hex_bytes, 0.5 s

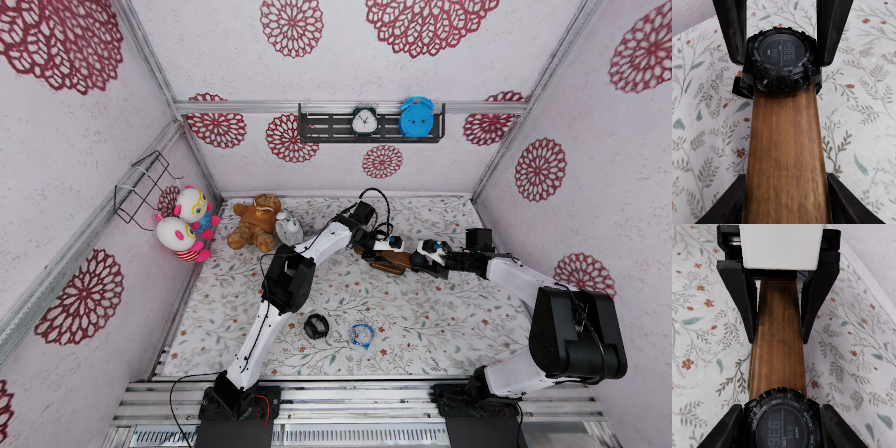R 267 688 428, -73 54 42, 32 -27 91, 53. L 183 724 465, 78 62 -10, -32 25 -91, 51. Camera 799, 0 77 64, 100 0 0

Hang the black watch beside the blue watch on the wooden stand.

7FF7FD8058008008008D17F57EA8107F37EC80D931
